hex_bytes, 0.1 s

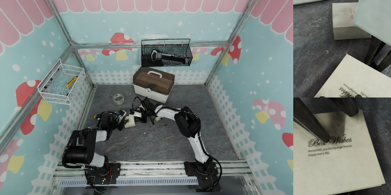R -77 858 456, -67 74 -2, -3 0 100, 10. L -156 833 446, 59 48 65, 74 1 -68, 27. Camera 887, 0 78 62, 100 -1 0

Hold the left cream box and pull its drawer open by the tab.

7EB8057E5800800800E9F7FC8008048067FE7FAB56
